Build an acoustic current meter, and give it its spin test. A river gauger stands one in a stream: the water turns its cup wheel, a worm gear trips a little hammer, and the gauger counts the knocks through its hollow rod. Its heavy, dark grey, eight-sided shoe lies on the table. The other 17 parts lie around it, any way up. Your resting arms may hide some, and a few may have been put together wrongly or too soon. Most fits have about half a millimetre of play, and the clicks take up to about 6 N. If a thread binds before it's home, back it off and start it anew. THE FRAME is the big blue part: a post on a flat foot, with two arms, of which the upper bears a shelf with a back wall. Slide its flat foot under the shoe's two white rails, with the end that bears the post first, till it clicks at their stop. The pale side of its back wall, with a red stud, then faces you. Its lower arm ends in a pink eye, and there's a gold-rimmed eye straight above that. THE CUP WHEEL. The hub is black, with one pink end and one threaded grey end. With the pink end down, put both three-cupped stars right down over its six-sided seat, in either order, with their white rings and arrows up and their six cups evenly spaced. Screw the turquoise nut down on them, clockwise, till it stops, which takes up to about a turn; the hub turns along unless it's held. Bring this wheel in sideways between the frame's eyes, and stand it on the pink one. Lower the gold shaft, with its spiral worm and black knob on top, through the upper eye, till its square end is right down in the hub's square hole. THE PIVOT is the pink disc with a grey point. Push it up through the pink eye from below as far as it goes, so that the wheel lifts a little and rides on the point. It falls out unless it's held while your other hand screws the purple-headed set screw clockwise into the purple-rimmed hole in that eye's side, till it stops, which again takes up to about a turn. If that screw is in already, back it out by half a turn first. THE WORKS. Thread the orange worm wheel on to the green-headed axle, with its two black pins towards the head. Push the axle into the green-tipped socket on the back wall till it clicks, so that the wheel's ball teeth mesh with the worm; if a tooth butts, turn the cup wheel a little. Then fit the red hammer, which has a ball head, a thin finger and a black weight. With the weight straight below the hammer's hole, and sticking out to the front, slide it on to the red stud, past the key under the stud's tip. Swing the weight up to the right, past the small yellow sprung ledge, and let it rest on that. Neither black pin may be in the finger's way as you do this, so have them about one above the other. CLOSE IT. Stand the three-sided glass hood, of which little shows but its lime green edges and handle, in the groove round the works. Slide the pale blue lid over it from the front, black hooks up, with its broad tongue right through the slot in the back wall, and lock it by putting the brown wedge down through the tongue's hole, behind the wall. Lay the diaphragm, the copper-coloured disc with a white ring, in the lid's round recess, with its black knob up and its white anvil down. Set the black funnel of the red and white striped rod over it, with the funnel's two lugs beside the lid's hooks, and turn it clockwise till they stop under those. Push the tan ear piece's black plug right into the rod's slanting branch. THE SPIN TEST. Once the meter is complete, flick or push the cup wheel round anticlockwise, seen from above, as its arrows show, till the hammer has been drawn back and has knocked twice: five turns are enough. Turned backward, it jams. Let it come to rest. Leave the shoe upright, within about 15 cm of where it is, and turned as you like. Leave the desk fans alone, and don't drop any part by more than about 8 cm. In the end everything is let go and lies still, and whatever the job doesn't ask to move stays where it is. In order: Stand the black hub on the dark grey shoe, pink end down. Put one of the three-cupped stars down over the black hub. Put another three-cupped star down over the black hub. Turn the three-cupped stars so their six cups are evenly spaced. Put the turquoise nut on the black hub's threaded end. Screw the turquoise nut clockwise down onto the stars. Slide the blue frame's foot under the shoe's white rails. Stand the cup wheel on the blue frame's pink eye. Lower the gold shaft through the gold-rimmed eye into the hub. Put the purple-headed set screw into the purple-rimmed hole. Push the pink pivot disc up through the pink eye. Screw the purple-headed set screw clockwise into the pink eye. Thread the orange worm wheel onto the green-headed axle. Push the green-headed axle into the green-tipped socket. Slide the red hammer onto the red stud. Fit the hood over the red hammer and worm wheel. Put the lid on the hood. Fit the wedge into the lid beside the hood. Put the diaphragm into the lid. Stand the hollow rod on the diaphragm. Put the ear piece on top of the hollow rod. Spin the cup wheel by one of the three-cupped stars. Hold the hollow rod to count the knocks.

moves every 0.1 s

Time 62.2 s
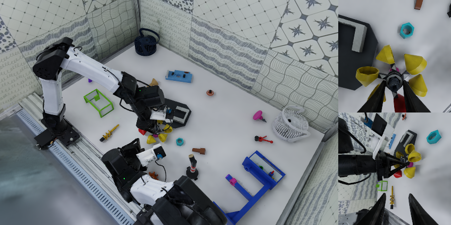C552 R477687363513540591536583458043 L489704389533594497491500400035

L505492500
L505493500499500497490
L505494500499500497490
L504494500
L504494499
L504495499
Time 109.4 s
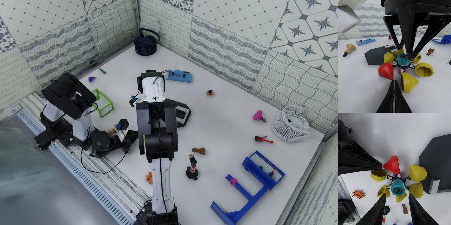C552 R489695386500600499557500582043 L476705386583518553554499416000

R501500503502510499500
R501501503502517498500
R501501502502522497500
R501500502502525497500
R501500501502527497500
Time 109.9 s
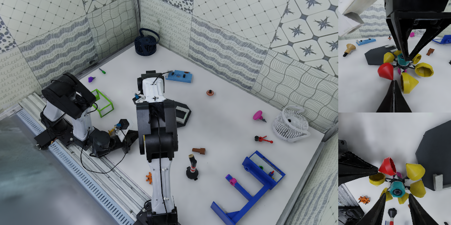C552 R489696386501600500572499569043 L476705386583518553554499416000

R501500501502528497500
R501500501502529497500
R501499502502529496500
R501499502502529496500
R501500502502526496500
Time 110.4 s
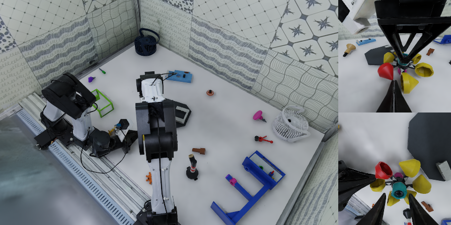C552 R488697387502600500591499541043 L476705386583518553554499416000

R502500502502523497500
R503500501501516497500
R503499500501509497500
R503499501501505497500
R503500502501503497500
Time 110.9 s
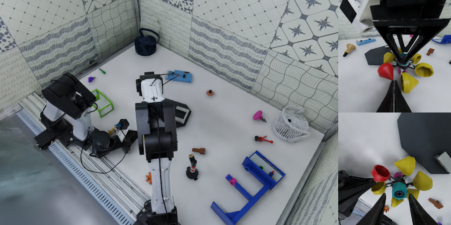C552 R488697387502600499596498527043 L476705386583518553554499416000

R503501503502502497500
R503502503502501497500
R503505503502501497500
R504507504502501497500
R504506504502501497500
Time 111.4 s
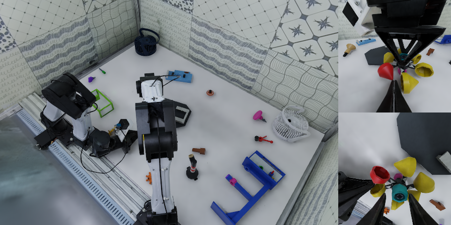C552 R488699387502600500596498526043 L476705386583518553554499416000

R504507504501501497500
R505508504501501497500
R505509503501501497500
R505509501500501497500
R505507500499501497500
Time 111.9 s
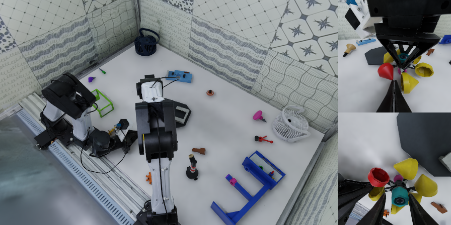C552 R488701387502600501596498526043 L476705386583518553554499416000

R505505501
R505505501
R505505501
R504505501
R504505501
R505505501
R504505501
R503504500
R502503500
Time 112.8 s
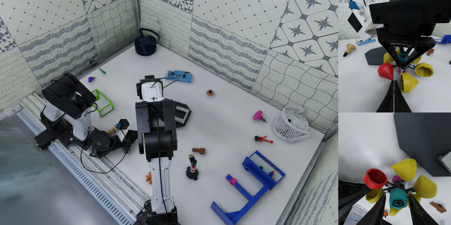C552 R489702387504600500597496526043 L476705386583518553554499416000

hold
hold
hold
hold
R499500500500500500491
R500500500500500501491
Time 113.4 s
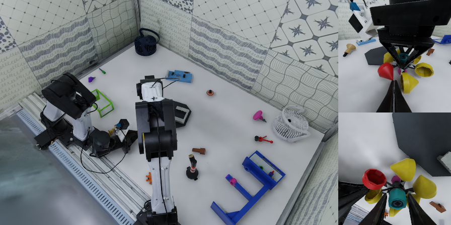C552 R489702387505600500597496526037 L476705386583518553554499416000

R500500500500500500482
R500500500500500500482
R499500500500499501482
R500500500500500500491
R499500500500500500491
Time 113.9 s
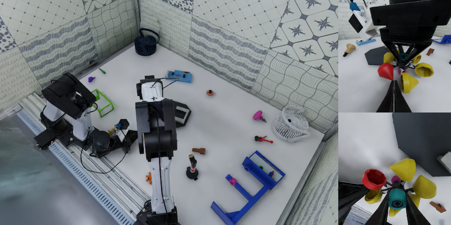C552 R489702387505600500597496526029 L476705386583518553554499416000

R499500500500499500491
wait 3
R500500500501522501506
R500501500501545501500
R499501500502563501500
R499502500502573501500
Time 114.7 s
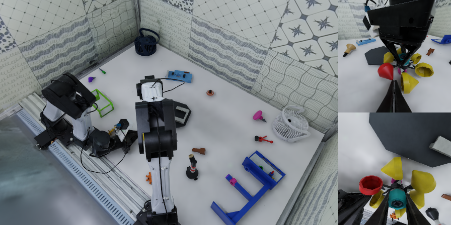C552 R489702388505600500599495488029 L476705386583518553554499416000

R499502500502577501500
R499502500502580501500
R499502500503581501500
R499502500503582501500
R499503500503582501500
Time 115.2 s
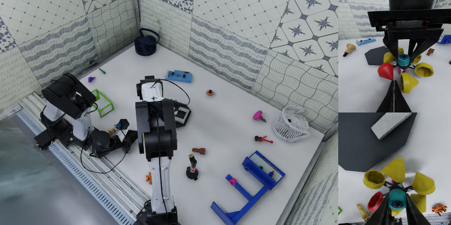C552 R490702389504600499548497412029 L476705386583518553554499416000

R499503500502582501500
R499502499502560501500
R500502500501538500500
R500502500501520500500
R501502501501510500500
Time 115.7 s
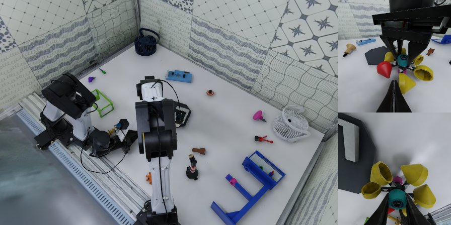C552 R491702388503600498493499400029 L476705386583518553554499416000

R501502500500506500500
R500502500500503500500
R500502500
hold
R500502500
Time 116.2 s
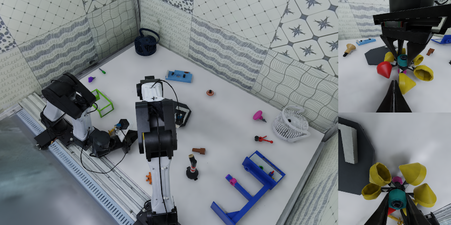C552 R491702388503600498488499401029 L476705386583518553554499416000

hold
R501502499
R501502499
R501502499
R501501498
R501499497
R501499498
R501499498
R500499498
hold
R501499499500500499516
R501499499499500499516
R501498499499500499510
R501497499
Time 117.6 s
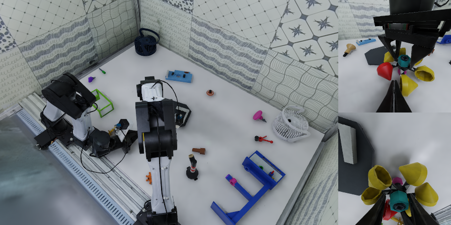C552 R491703388503600499488499401044 L476705386583518553554499416000

R501497499
R501497499
R501497499
R501497500
R501498501
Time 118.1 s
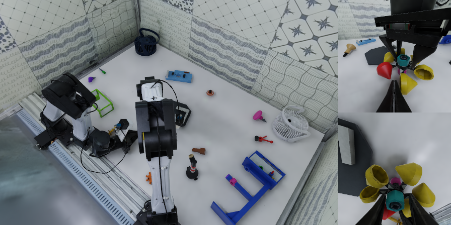C552 R491703387503600497488497401044 L476705386583518553554499416000

R501498502
R500498503
R500498502
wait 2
R500496499
R499493498
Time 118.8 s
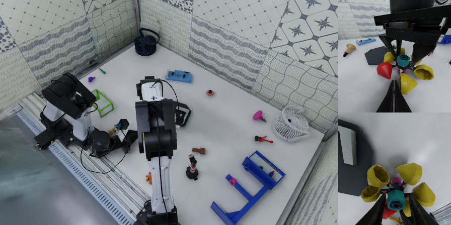C552 R491702388504600497488497401044 L476705386583518553554499416000

R498487498
R498481498
R498478501
R498478502
R498483500
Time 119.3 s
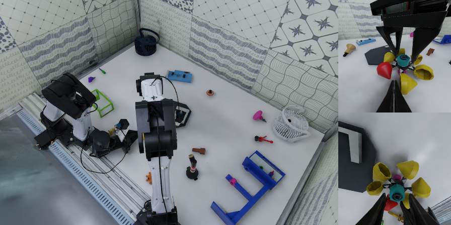C552 R491698388504600497487497401044 L476705386583518553554499416000

R498488499
R499492497
R498493498
R498493499
R498493499
R498493500
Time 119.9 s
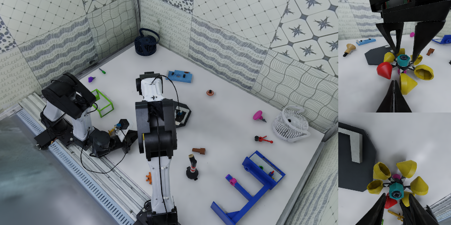C552 R491697388504600496487496401044 L476705386583518553554499416000

R498493500
R499494500
R500497500
hold
hold
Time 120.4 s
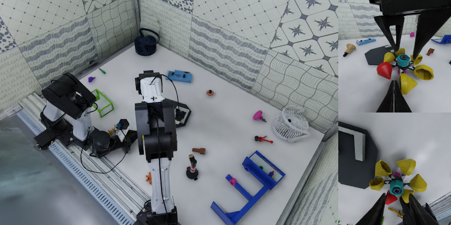C552 R491696388504600498488498401044 L476705386583518553554499416000

R500501500500480501500
R500501500499461501500
R500501500498445500500
R500502499498437500500
R500502499498433500500
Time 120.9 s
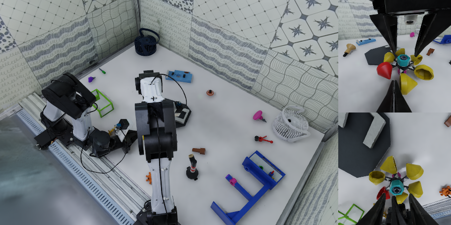C552 R490695388504600498534497406044 L476705386583518553554499416000

R500502499498431500500
R500502499498449500500
R500502499499467500500
R500503499499482500500
R500503499499490501500
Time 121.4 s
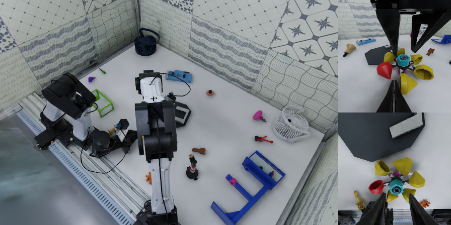C552 R489695388505600499574496433044 L476705386583518553554499416000

R499503499499494501500
R499503499499496501500
R499503499
R499503499
R499503499
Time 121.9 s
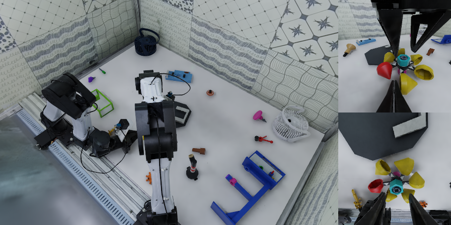C552 R489695388505600499577495436044 L476705386583518553554499416000

R499502499
R499502500
hold
hold
hold
R501503503502498502500
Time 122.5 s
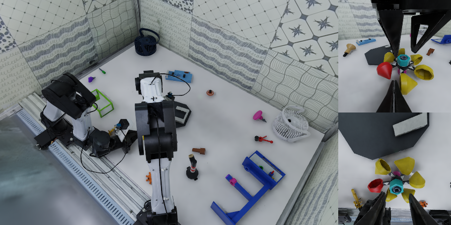C552 R489696388504600498577496437044 L476705386583518553554499416000

R502505505503495504500
R502505505503492504500
R502503506504491504500
R501499505503493502500
R500498502502496501500
